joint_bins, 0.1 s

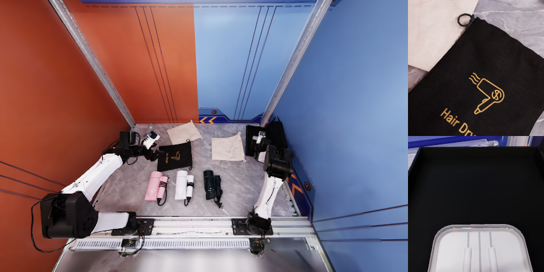R joints -19 131 67 40 -5 -2, 545 -479 21, 89 -22 -40, -24 -97 0, 57. L joints 0 82 61 -30 32 32, 369 214 175, 54 -54 -65, -70 -71 1, 84. Camera -54 -64 793, 65 0 -76, 0 -100 -1

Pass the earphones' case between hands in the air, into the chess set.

128 128 128 128 128 128 127 128 128 128 128 128 128 231
